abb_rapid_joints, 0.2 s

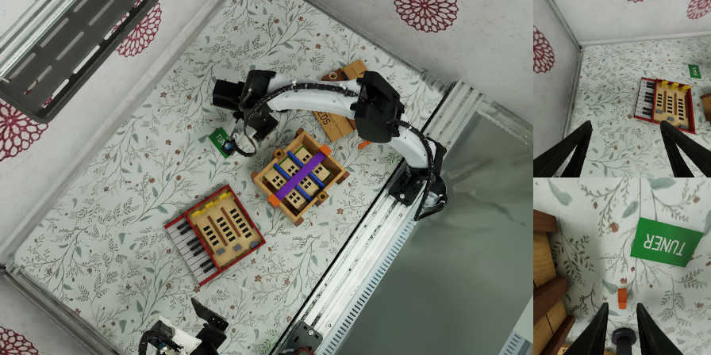R joints 21 135 115 -70 -5 -64, 427 -123 47, 1 8 -100, 100 -8 1, 35. L joints 14 50 49 -41 14 13, 270 330 227, 76 -7 -64, -10 -100 -1, 89. Camera 219 106 985, 11 -15 -98, -81 -59 0
T_ROB_R: MoveAbsJ [20.8,135.0,114.8,-69.6,-5.2,-64.0], vmax, fine, tool0;
T_ROB_R: g_MoveTo 34.9;
T_ROB_L: MoveAbsJ [14.3,49.8,48.6,-40.9,14.5,13.0], vmax, fine, tool0;
T_ROB_L: g_MoveTo 88.6;

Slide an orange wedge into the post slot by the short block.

T_ROB_R: MoveAbsJ [20.5,135.2,115.0,-70.1,-4.5,-64.0], vmax, fine, tool0;
T_ROB_R: g_MoveTo 35.9;
T_ROB_L: g_MoveTo 89.4;
